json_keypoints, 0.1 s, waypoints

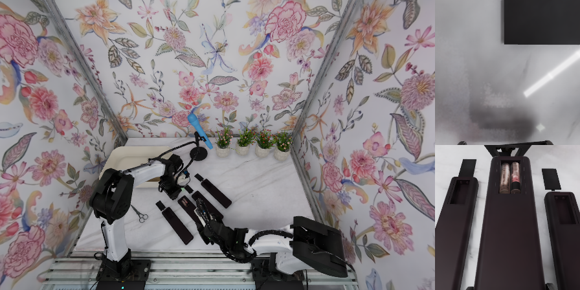R 167 1 87, 60 59 -54, 70 -71 0, 47. L 327 169 27, -3 2 -100, -69 -72 0, 53. Camera -112 -68 870, 68 0 -73, 0 -100 0
{"right": {"points": [94.9, -69.7, 151.2, 143.7, 25.2, 87.0, 190.6, -22.3, 87.0]}, "left": {"points": [329.8, 166.4, 147.1, 301.5, 142.6, 27.3, 352.0, 195.2, 27.1]}}

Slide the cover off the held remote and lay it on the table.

{"right": {"points": [96.0, -73.3, 146.8, 160.1, 4.4, 80.8, 175.1, -10.9, 80.8]}, "left": {"points": [328.2, 160.6, 136.9, 300.8, 134.6, 18.1, 348.9, 182.1, 15.8]}}
